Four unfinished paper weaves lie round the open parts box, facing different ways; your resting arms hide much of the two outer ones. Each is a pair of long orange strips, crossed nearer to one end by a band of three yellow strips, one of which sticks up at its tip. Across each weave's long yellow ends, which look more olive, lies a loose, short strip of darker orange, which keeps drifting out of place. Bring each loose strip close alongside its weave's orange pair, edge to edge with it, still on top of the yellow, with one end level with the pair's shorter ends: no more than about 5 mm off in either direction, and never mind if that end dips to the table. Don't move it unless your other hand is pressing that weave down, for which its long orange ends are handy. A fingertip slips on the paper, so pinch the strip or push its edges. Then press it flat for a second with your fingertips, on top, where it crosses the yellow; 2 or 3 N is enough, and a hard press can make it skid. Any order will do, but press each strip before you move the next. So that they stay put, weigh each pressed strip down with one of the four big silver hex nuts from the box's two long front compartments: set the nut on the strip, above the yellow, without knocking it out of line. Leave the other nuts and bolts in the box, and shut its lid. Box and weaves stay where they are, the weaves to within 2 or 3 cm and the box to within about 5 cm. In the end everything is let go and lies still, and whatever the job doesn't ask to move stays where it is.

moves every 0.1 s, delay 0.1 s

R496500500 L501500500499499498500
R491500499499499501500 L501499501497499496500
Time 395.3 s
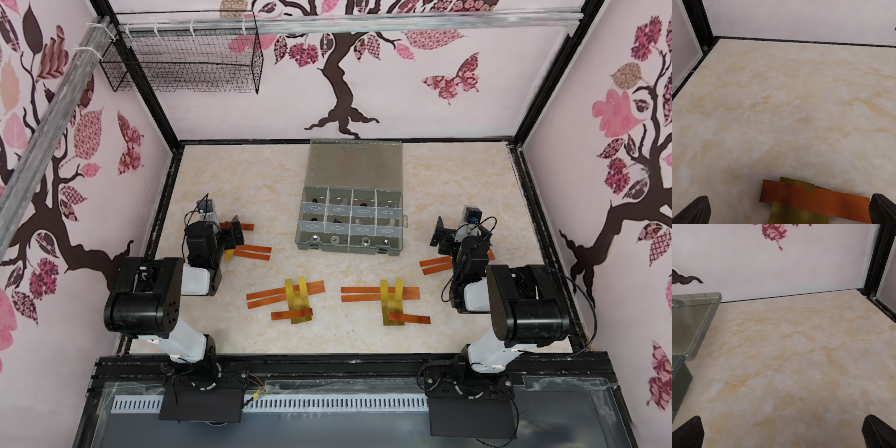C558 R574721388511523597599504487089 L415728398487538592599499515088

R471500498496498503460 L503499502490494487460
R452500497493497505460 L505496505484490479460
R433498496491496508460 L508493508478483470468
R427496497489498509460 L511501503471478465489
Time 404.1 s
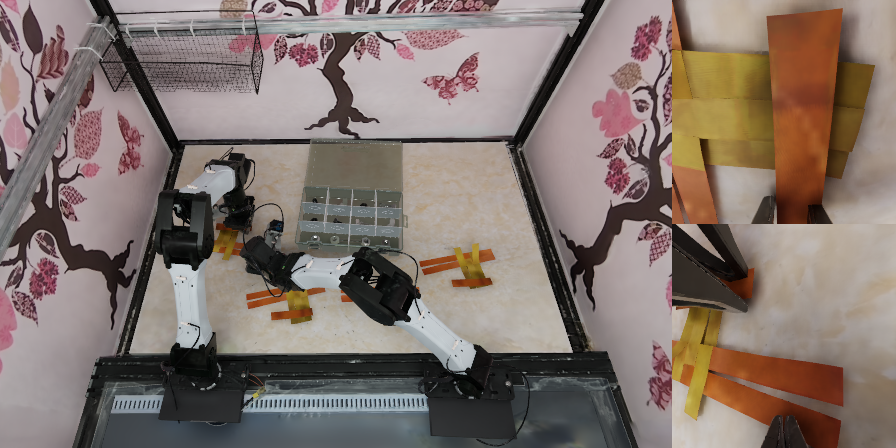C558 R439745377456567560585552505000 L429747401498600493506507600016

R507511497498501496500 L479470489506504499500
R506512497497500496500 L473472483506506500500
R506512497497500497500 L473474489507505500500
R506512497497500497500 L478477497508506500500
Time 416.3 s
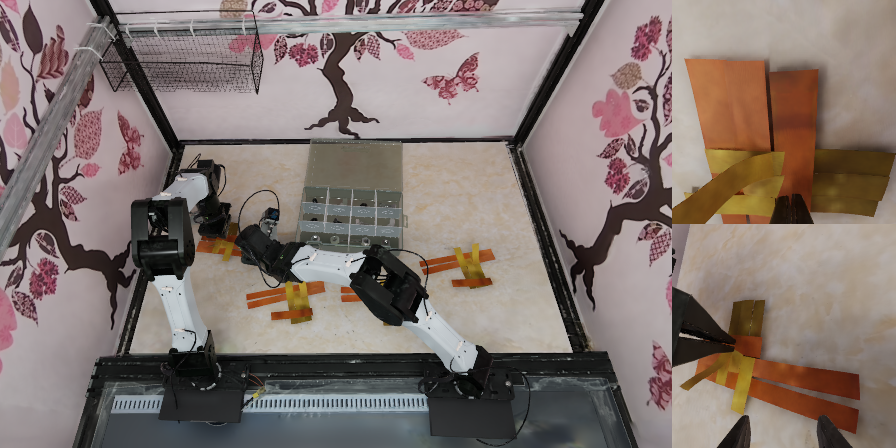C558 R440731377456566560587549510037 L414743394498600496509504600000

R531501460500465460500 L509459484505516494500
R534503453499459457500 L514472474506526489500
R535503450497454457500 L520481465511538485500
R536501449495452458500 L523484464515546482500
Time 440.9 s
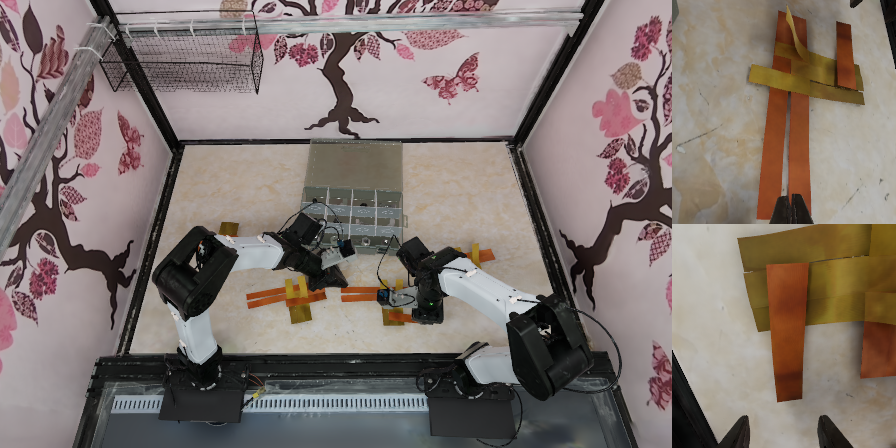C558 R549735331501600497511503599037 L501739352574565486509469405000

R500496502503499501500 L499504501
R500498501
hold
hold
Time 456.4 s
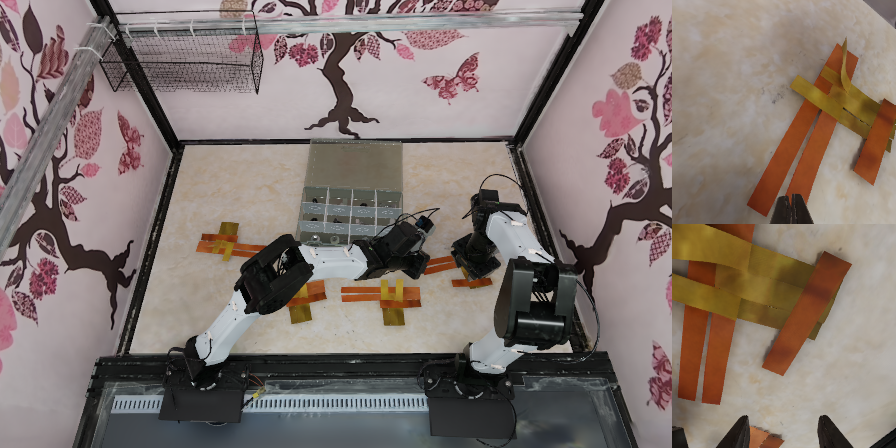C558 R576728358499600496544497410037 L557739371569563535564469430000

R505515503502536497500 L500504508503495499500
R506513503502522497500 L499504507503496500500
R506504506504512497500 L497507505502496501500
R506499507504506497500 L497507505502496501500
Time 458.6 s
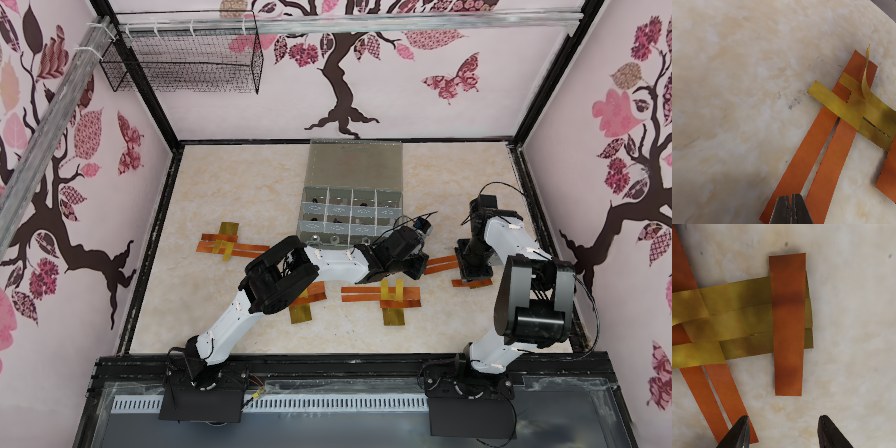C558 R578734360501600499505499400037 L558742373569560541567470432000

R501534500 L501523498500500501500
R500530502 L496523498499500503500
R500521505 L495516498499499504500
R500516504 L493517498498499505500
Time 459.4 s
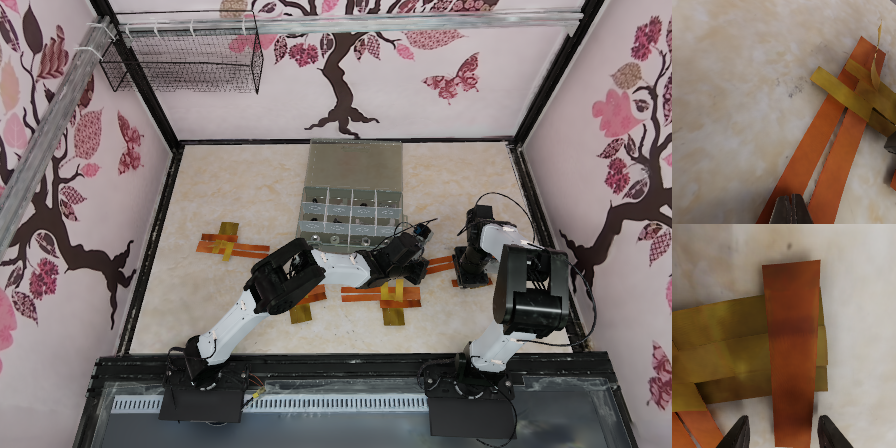C558 R578744360501600499504499400037 L558747372569560540567469432000

R499509496497499501500 L493517498498500505500
R499508496497499501500 L493517498498500505500
R498508496497499501500 L493517498498500505500
R498508496497499501500 L493516498498500505500
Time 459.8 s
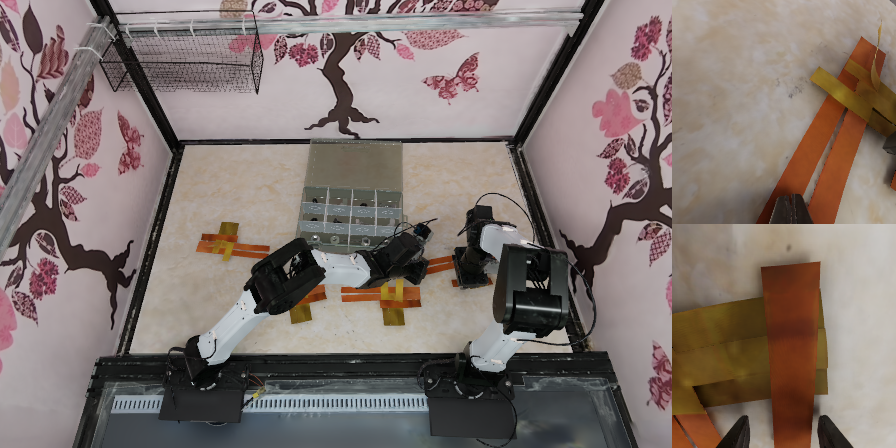C558 R578744360501600499504499400037 L558747372569560540567469432000

R498507496497499501473 L493516498498499505500
R499504498498499500473 L492516498498499505500
R499501500500499500484 L493515498498500505500
R499500500500499500494 L493515498498500505500
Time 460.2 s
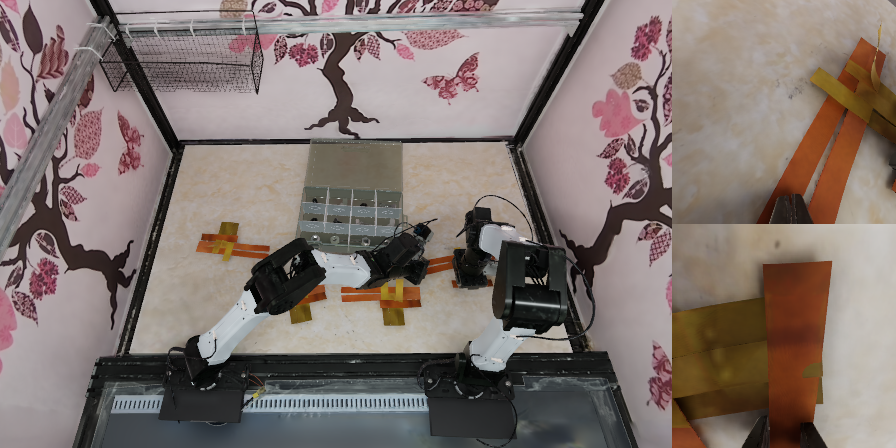C558 R578746359501600496504496400016 L558747372569560541567469432000

R500500500500499500494 L493514498498500505500
R500500500500500500494 L493514498498500505500
R500500500500500500504 L493514498498500505500
L493514498498500505500
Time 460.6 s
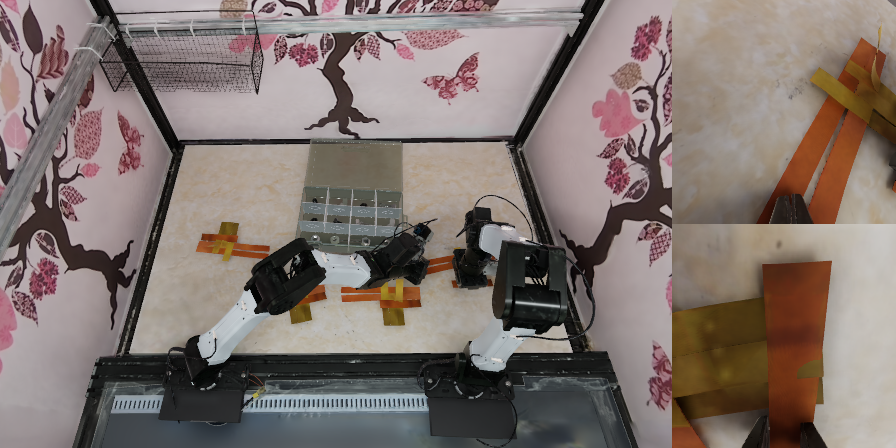C558 R578746359501600497505496400016 L558747372569560541567469432000

L493513498498500505500
L493514498498500505500
L493514498498500505500
L493514498498500505500
L493513498498500505500
L493514498498500505500
L493514498498500505500
L493514498498500505500
L493513498498500505500
L493514498498500505500
L493514498498500505500
L493513498498500505500
L493514498498500505500
R500498502 L493513498498500505500
R501495503502500500500 L493514498498500505500
R501488505 L493514498498500505500
R501480507503500499500 L493514498498500505500
R501476508503499499500 L493514498498500505500
R502472509504499499500 L493514498498500505500
R507476513503496500500 L493513498498500505500
R510482515502493500500 L493514498498500505500
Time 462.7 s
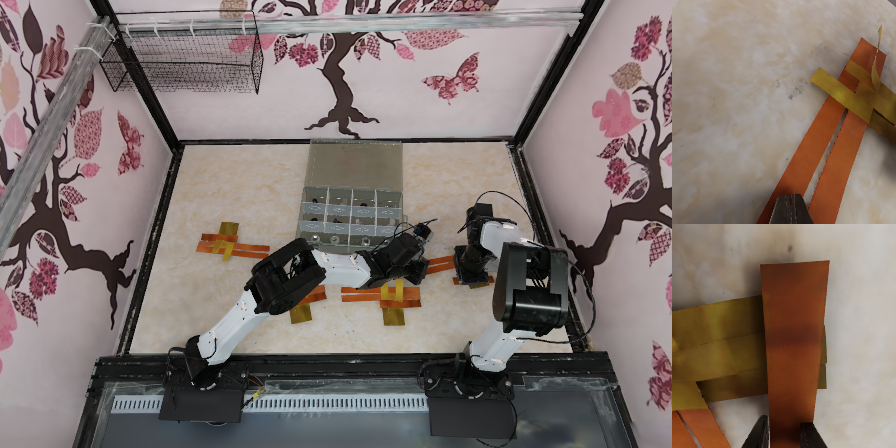C558 R578742360501600498506498400016 L558747372569560541567469432000

R514487522501489500500 L493514498498500505500
R517493524499486500500 L493513498498500505500
R514496521498487500500 L493514498498500505500
R511497516499488500500 L493514498498500505500
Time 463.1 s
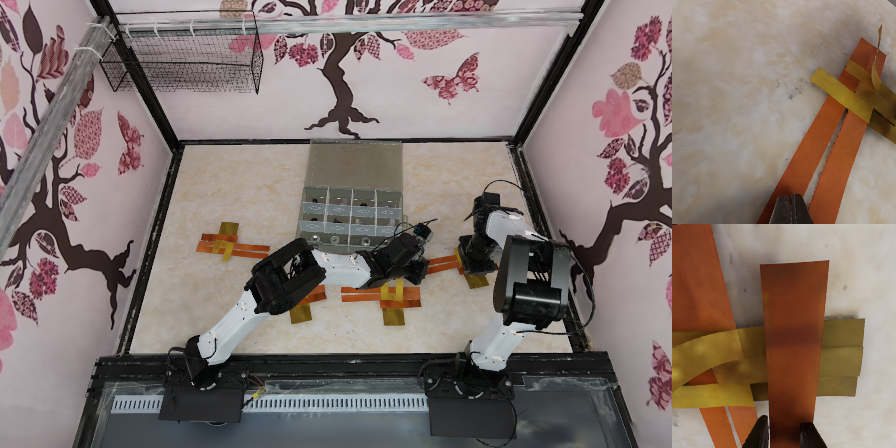C558 R582740367501600499514499401016 L558747372569560541567469432000

R506501508499492500500 L493514498498500505500
R504506504500495500500 L493514498498500505500
R503507503500497500500 L493514498498500505500
R502505504 L493513498498500505500
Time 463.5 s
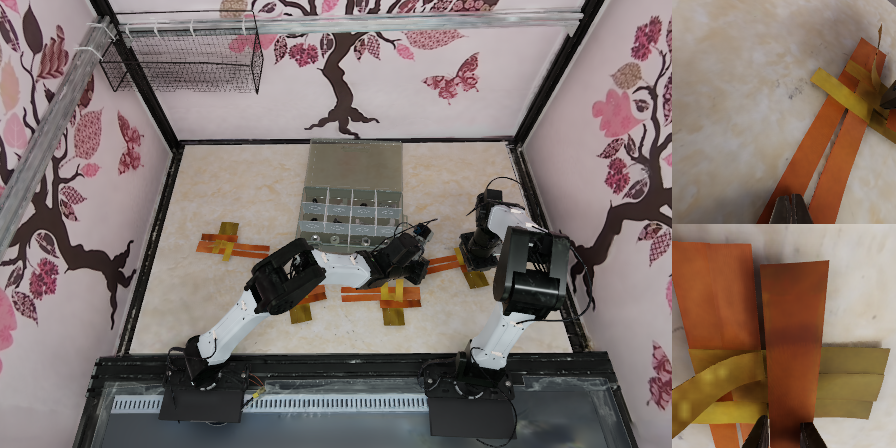C558 R584742369501600497521497402016 L558747372569560541567469432000

R502503503 L493513498498500505500
R501502502 L493513498498500505500
L493514498498500505500
L493514498498500505500
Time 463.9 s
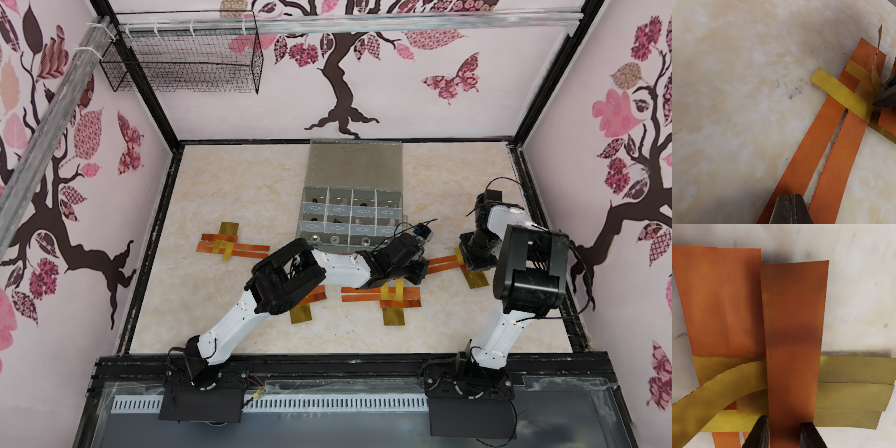C558 R584743369501600498522498402016 L558747372569560541567469432000

L493514498498500505500
L493514498498500505500
L493514498498500505500
L493514498498500505500
L493514498498500505500
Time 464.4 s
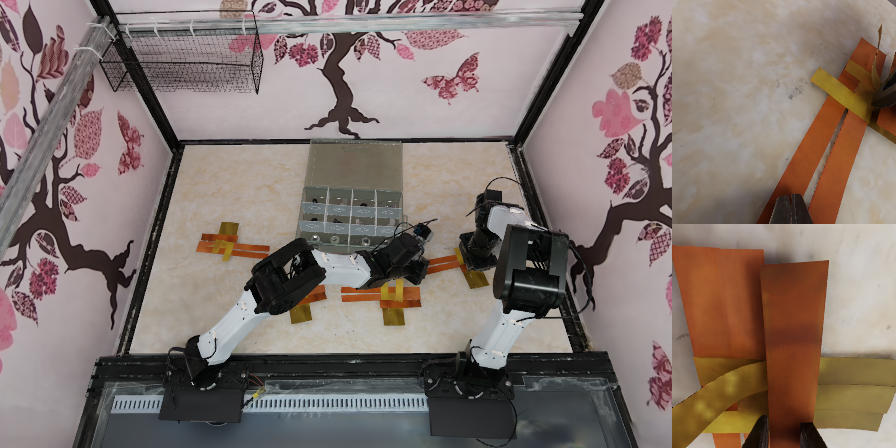C558 R584743370501600498522498403016 L558747372569560541567469432000

L493514498498500505500
L493513498498500505500
L493514498498500505500
L493513498498500505500
R500500500500500500514 L493513498498500505500
R500500500500500500514 L493514498498500505500
R500500500500500500510 L493514498498500505500
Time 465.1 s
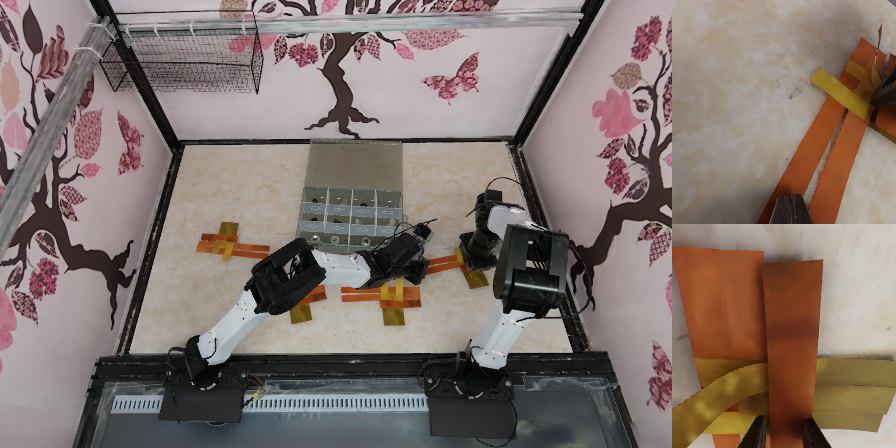C558 R584743370501600498522498403024 L558747372569560541567469432000

L493514498498500505500
L493514498498500505500
L493513498498500505500
L493513498498500505500
L493514498498500505500
R501497502 L493514498498500505500
R501495503502500499500 L493514498498500505500
R501486504 L493513498498500505500
R502478505 L493513498498500505500
R504476505 L493514498498500505500
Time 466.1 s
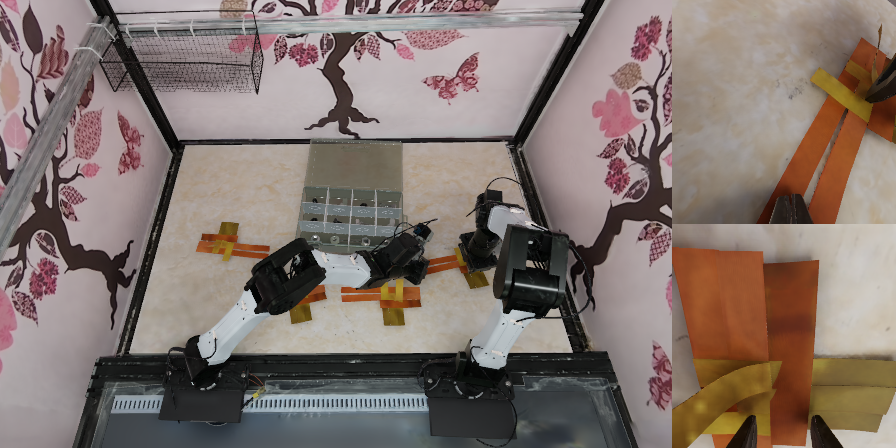C558 R585743370501600498522497403029 L558747372569560541567469432000

R506477504 L493513498498500505500
R507481501501500500500 L493514498498500505500
R507484499 L493513498498500505500
R505486501501500500471 L493513498498500505500
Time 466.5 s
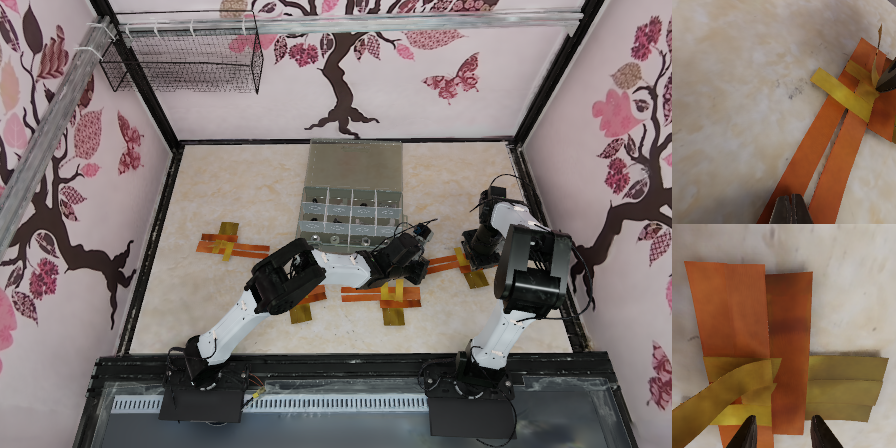C558 R586740370501600497522497402029 L558747372569560541567469432000

R502488502501499500471 L493513498498500505500
R500497503502499500487 L493513498498500505500
R500505504 L493513498498500505500
R500510504 L493513498498500505500
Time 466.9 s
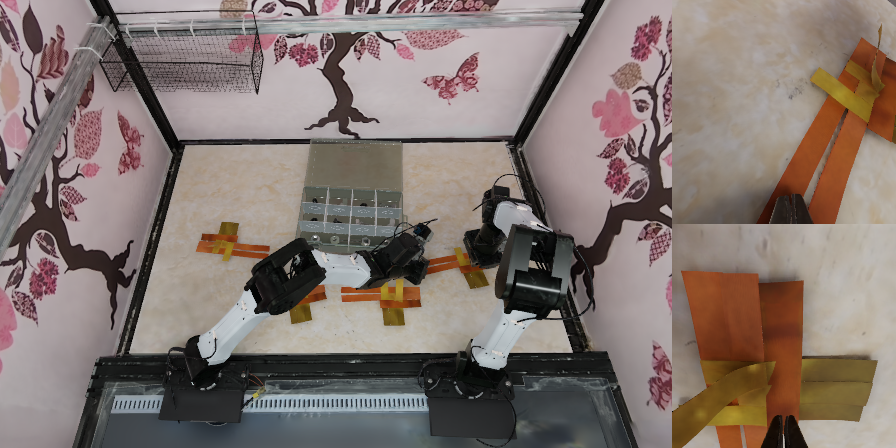C558 R587739370501600496522496403000 L558747372569560541567469432000

R500514502 L493514498498500505500
R499513501 L493514498498500505500
R500509502 L493513498498500505500
R499507500500500500500 L493514498498500505500
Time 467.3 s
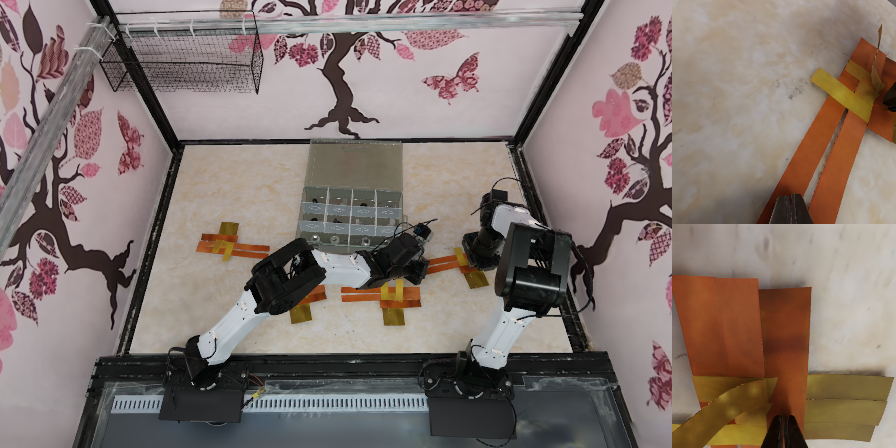C558 R587743370501600497522497403000 L558747372569560541567469432000

R499507498499500500500 L493514498498500505500
R498506497 L493513498498500505500
R498504497 L493513498498500505500
R498503497 L493514498498500505500
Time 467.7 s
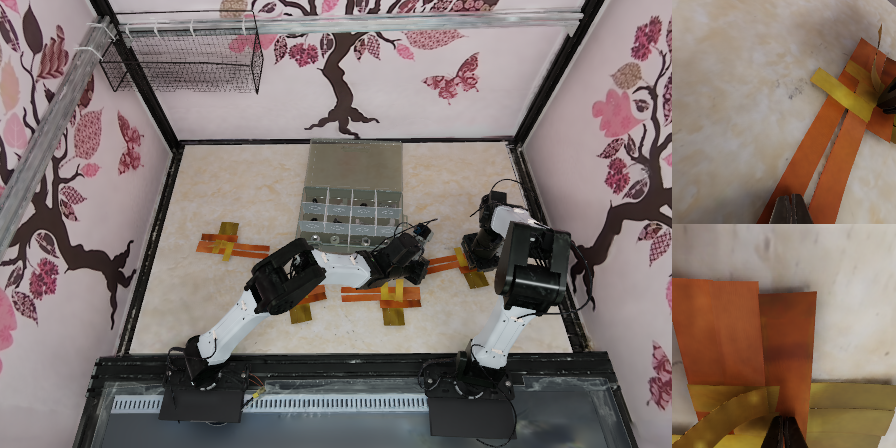C558 R587745370501600497522497403000 L558747372569560541567469432000

R499503497 L493514498498500505500
R499503497 L494512498498500504500
R499503497 L494511498498500504500
R498503497 L500498500500500500500
R499503497 L506485503502500496500
R499503497 L506478503502500496500
R500502497 L506471503502500496500
R500502497 L506472503502500496500
R500502497 L506472503502500496500
R499502497 L506473503502500495500
R499502497 L506473503502500495500
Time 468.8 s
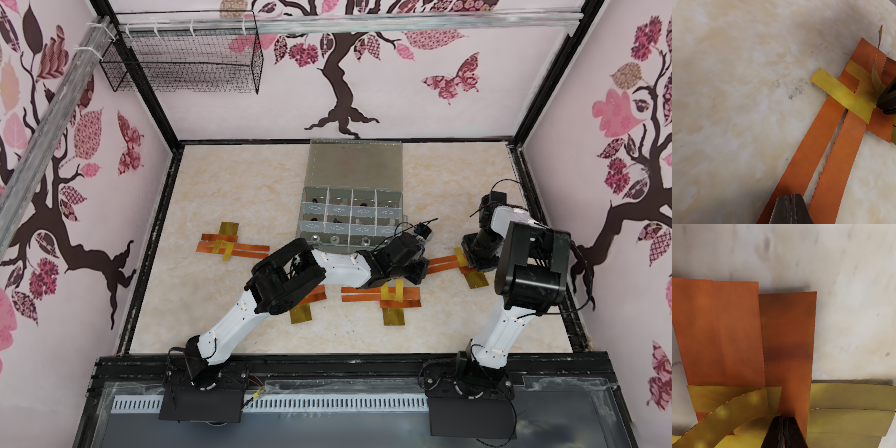C558 R587745370501600497522497403000 L558747372569560541567469432000

R499502497 L506473503502500495500
R500502497 L506473503502500495500
R500502497 L506473503502500495500
R500502497 L506474503503500495500
R499502497 L506474503503500495500
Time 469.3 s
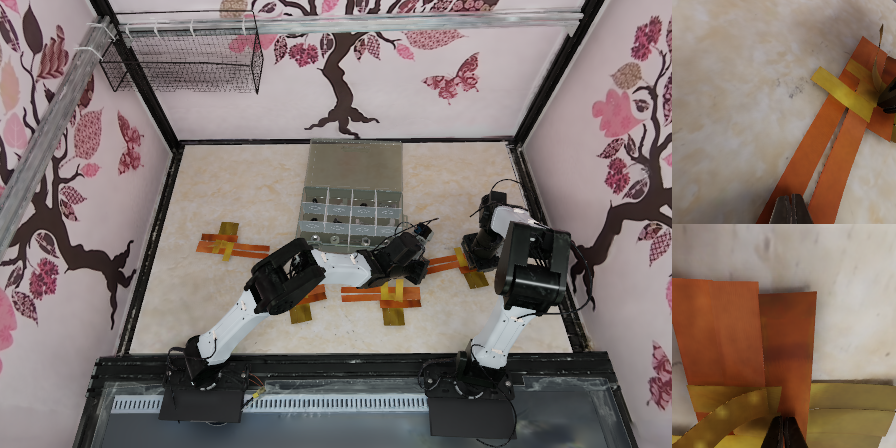C558 R587745370501600497522497403000 L558747372568561540567470432000

R499502497 L508475503503500494500
R499502497 L509475504503500493500
R500502497 L509477504504500493500
R500502497 L509480504503500494500
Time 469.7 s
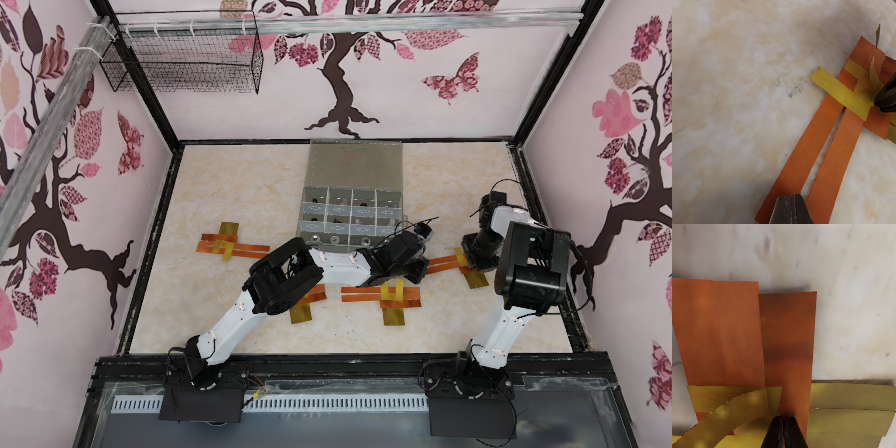C558 R587745370501600497522497403000 L558745372568561540567470432000

R500502497 L508485503503500495500
R499502497 L506490503502500496500
R499502497 L503495501
R499502497 L502498500
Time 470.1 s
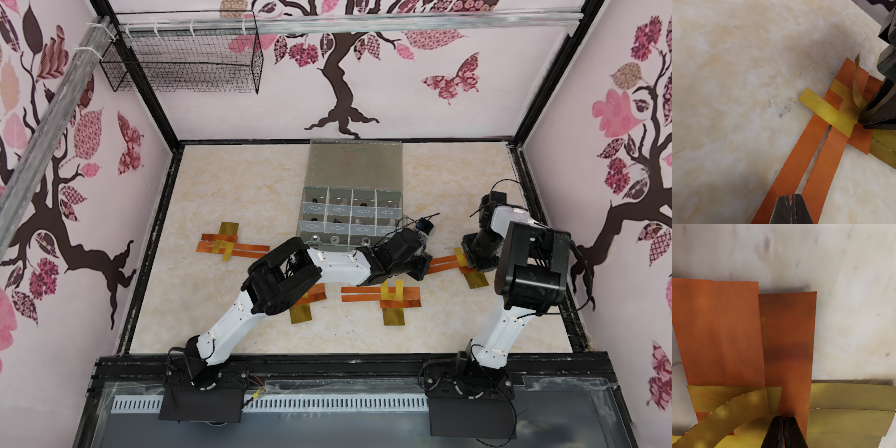C558 R587745370501600497522497403000 L560741373571557542566468432000

R500502497
R500502497
R500502497
R500502497
R500502497
R499502497
R499502497
R499502497
R500502497
R500500499 L499495500
R501497501500500500500 L499489500
R501489505503500499500 L499469500
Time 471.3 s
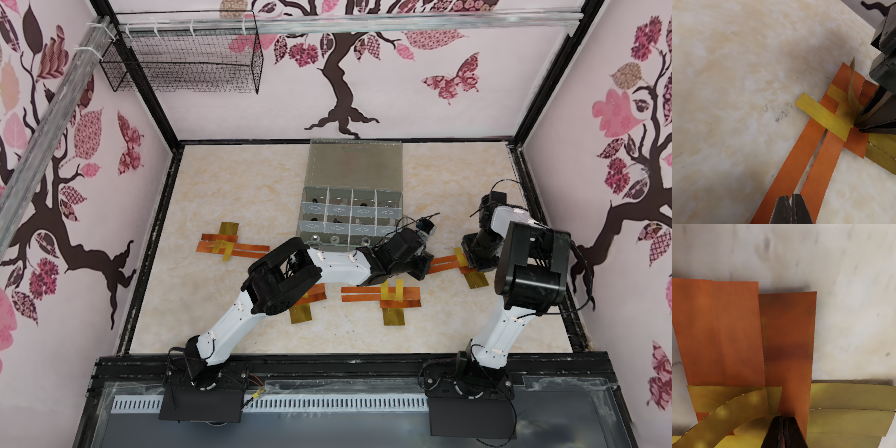C558 R587745370501600497522497403000 L560740373571556542566468432000

R502480509505500499500 L499450500
R502460509505500499500 L496449500499500501500
R503440509505500499500 L492460500498499503500
R501424510505499499500 L470487501491497509540
